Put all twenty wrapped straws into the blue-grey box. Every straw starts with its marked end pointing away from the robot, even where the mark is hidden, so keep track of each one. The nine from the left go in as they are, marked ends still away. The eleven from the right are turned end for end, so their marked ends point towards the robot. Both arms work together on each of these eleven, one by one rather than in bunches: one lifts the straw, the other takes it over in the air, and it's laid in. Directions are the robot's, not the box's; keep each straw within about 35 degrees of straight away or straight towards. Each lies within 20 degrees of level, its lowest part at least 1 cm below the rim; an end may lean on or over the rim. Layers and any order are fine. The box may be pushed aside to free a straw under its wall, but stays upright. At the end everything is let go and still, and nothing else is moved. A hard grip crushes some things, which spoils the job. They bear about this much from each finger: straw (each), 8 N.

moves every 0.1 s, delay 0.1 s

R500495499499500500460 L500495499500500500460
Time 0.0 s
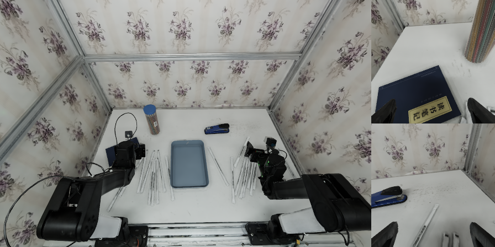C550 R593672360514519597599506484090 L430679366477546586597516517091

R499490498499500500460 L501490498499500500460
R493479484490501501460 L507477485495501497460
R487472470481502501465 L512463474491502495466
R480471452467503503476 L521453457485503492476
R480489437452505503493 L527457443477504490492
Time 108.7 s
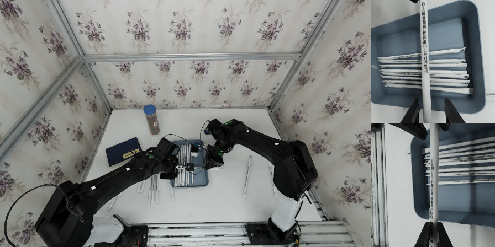C550 R523677330456585471505534594007 L492680332542587526493532405031

L505497504
L504498502
L503499502
L503499501
L502500500
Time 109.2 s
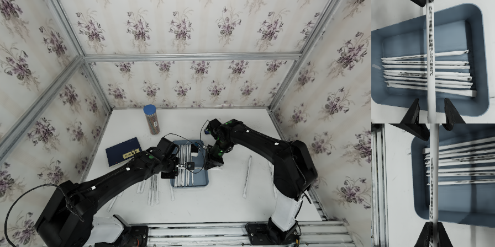C550 R523677330456585471505534594007 L492679333543586527494533406031

hold
hold
hold
hold
hold
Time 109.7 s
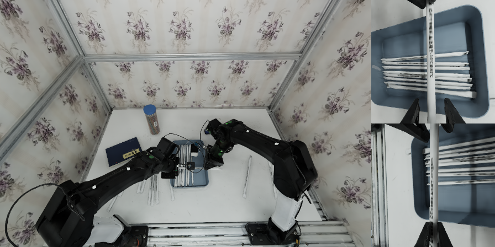C550 R523677330456585471505534594007 L493679333544586527495532406031

L500499500500500501477
L500499500500500501477
L500499500501500501490
hold
hold
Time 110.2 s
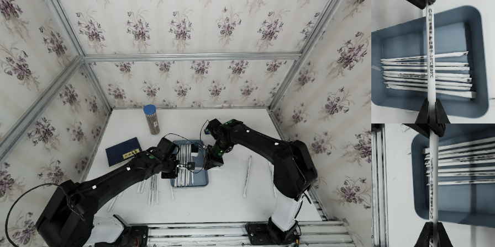C550 R523677330456585471505534594007 L493679333544586527495532406007

hold
hold
hold
R500500501500500500510
R500500501500500500510
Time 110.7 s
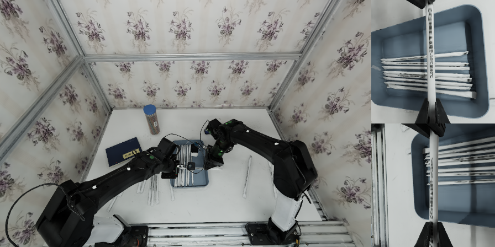C550 R523677330456585471505534594007 L493679333543586527494533406007

R500500501500500500506
R501501500
hold
L499499501
R507498501 L499499501
R512495502
R522490502500502500500
R531485503501504500500
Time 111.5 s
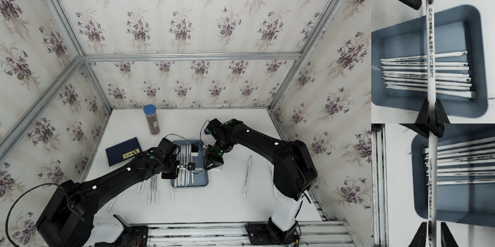C550 R523677330456585471504534594016 L493680332543586527494533406007

R536484500503513500500 L501499500499497499500
R537485494505521500500 L503499500499495499500
R538489489508534498500 L508499499496483499500
R537493493510545497500 L513499498494472499500
R538501498511554496500 L519499497492458498500
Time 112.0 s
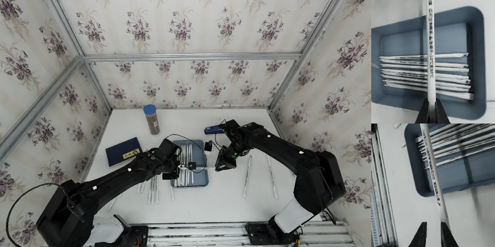C550 R536674328453586480522533592016 L493680332542587528499531405007

R539508504512559495500 L519502499490447497500
R541517507511562493500 L517509499488439495500
R543522509511564492500 L514513500488435494500
R544523509510566491500 L512514500489432493500
R545523507510566491500 L512513500491432492500
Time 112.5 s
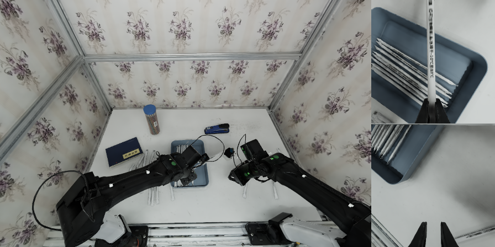C550 R553681320466592521582518555016 L506679328525589537555519418007

R546522507509566490500 L512512499493432491500
R549522506509567489500 L510513497494433491500
R546521505508561490500 L506514497496441492500
R543521503508555491500 L501514497498449494500
R533515504507541493500 L494512498499464498500
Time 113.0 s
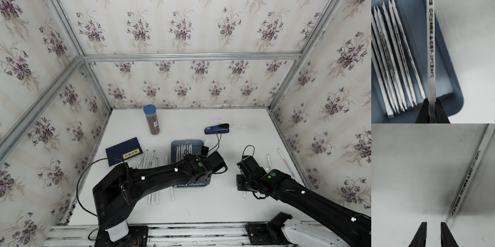C550 R566691317499594535600504494016 L516682326509591541595504470007

R524509504507529495500 L491509499500476501500
R515502506508517497500 L489508500501486503500
R510500505507510498500 L491507501501492505500
R508500504506506498500 L492507501501496505500
R507500504505504498500 L493507501501498506500
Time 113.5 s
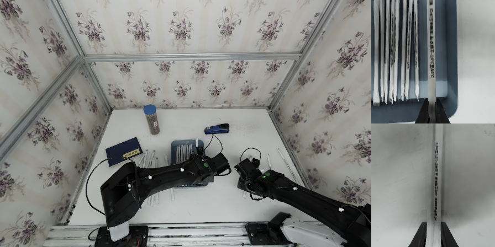C550 R573695317516593534592499460016 L517683325502591541600497501007

R507500503505503498500 L493507500501499505500
R507500503504502497500 L495504500500500504500
R506499502504502498500 L497502500
R503497503503501499500
R501498502
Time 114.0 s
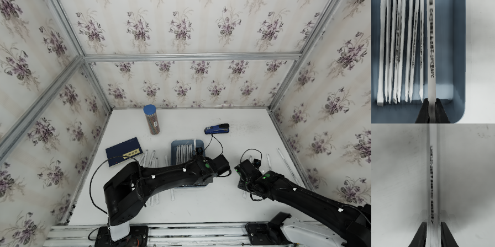C550 R575696317518592535591498458016 L515684326497591542600502502007

hold
hold
hold
hold
R500503499500499500508 L498513500
R500507498500498500508 L496526500498500499500
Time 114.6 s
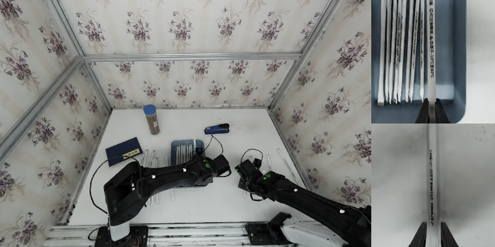C550 R575695318519591537591499458018 L515685326497591542600502502007

R500511498 L493534499
R499513499 L492537498497500500500
R497510501 L496526500497500498500
R497509502 L501516501498500497500
R497506502 L502508501499501497500
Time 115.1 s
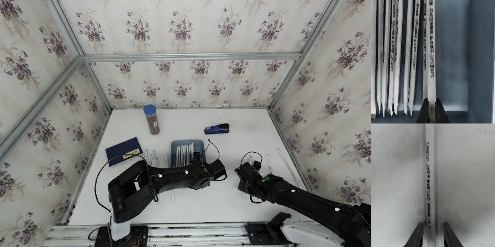C550 R575699317519591537591498458023 L512694325495591541600505503007

R498505501 L501506499
R499504500 L499507498
R499503500 L498507497
R499503500 L497507497
R499502499 L497505497
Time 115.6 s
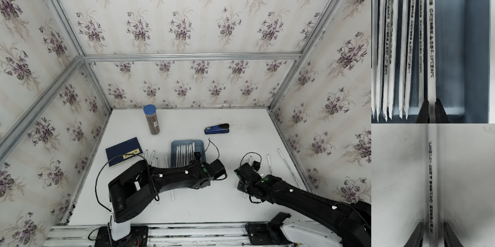C550 R575700318518591538591500458023 L513695326497591541600502502007

R500502499 L499503498
R500502499
R500502499
R500502498
R500502498
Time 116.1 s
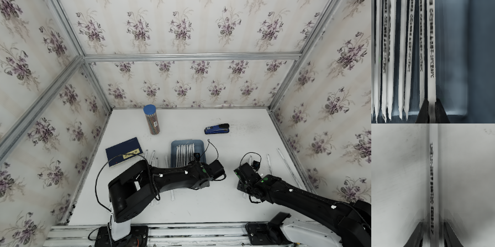C550 R575700318518590539591500458023 L513696325497592540600502502007

R500502498
R500502498
R500502498
R500502498
R500501499 L499499500500499500511
R500500500 L499499500500499500511
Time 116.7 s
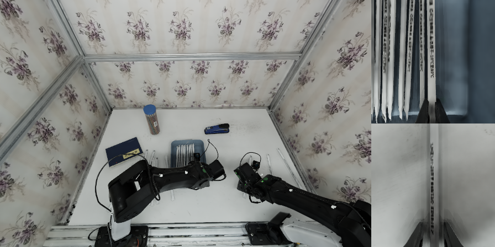C550 R575700318518590539591499459023 L513696325497592540600502502009

R500500500498499500484 L499499500500499500506
R500500499498499500484
R500500498498500500493
R501500498
R501500498
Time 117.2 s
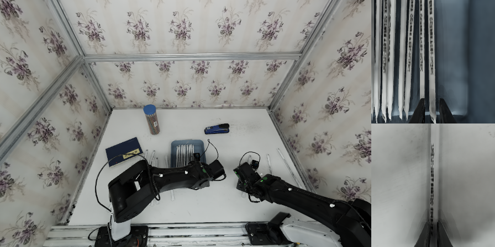C550 R574700319518590539592499460007 L513696325497592540600502502017

R501500498
R501488498 L500487501
R500476498499500501500 L500475501500501500500
R494456501501494502500 L498454502500508501500
R487439506503489504500 L497434504501515500500
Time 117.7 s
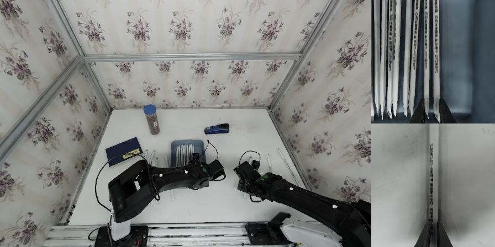C550 R575697317519592535592496461007 L511695325495592538600505502017

R475441509503476506500 L490430504503530502500
R467451507502464506500 L483438504503543506500
R458474506500452507500 L476462502504553510514
R450486508500445509500 L474485500505560514514
R443491512500440511500 L475498499507564513507
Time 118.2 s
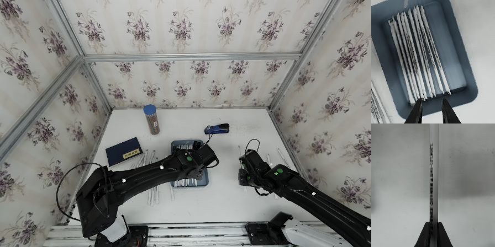C550 R566680320501592540599504488007 L506674328506591542596507472024

R437489517501438514500 L483496503509567509500
R432485521502436517500 L489490507513568504500
R431483521502436518500 L494486508515570501500
R432483518501435518500 L497487507516568499500
R435484514499435517500 L499487506516565497500
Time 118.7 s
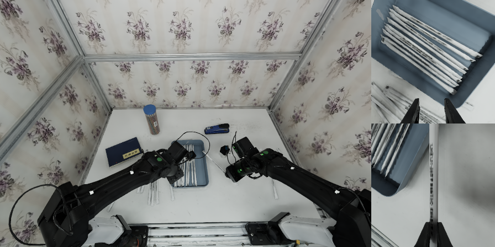C550 R546681325466593514578520559007 L488676329521592534546522414031

R441486508497439515500 L505488504514553496500
R447488503495442513500 L509487501512542495500
R459489495495453511500 L515487500510529494500
R470490490495463509500 L515488499508519494500
R484491486496476506500 L517493502506512494500
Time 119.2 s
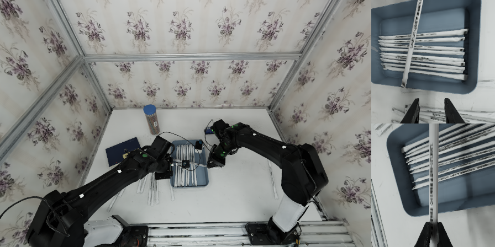C550 R527680334457588481522531592007 L485676330536589526501528404031

R490491487497486505500 L518497505505508494500
R492493489498492505500 L522502507504506494500
R492493493499495504500 L525509508504505495500
R491494495499497504500 L524509506503505495500
R491494496499497504500 L521505506503504495500
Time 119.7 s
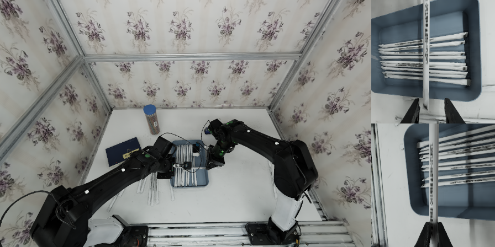C550 R525679331459587473508534594007 L488679331539589526496530405031

R491494497500498504500 L516498507504502494500
R492495498500498504500 L513495506504502495500
R495497499 L512495504503502495500
R497498501 L511496503502502496500
R498499502 L511496503502502496500
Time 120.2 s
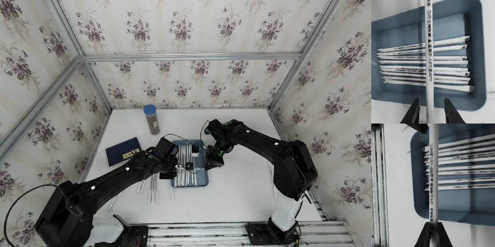C550 R523678330457585471505534594007 L490680332540588526495531405031

L511496502502502496500
L509496502502502496500
L507497501501501497500
L504498500
L502499499
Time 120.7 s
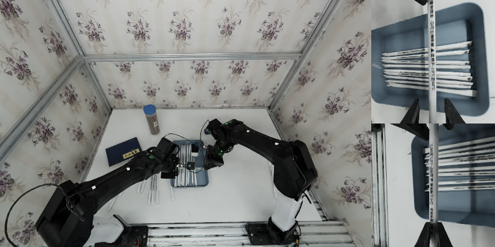C550 R523677330456585471505534594007 L492679333543586528495533406031

hold
hold
hold
L500500500500500500477
L500500500500500500477
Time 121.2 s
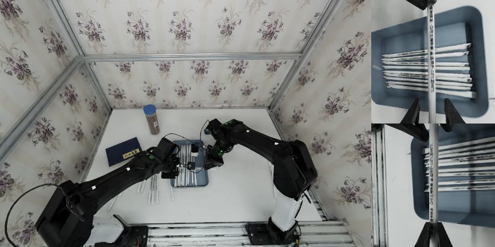C550 R523678330456585471505534594007 L493679333543586527495533406024

L500500500500500500490
hold
hold
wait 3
R501500500500500500510
R501500500500500500510
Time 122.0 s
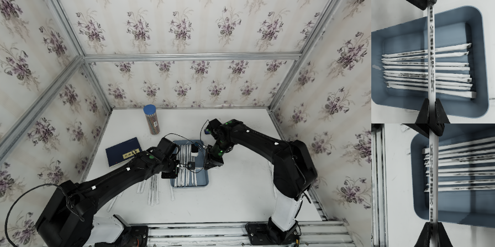C550 R523678330456585471505534594007 L493679333543586527495533406006

R501500500500500500506
hold
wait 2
R506497501
R512494502
R524489502500503499500
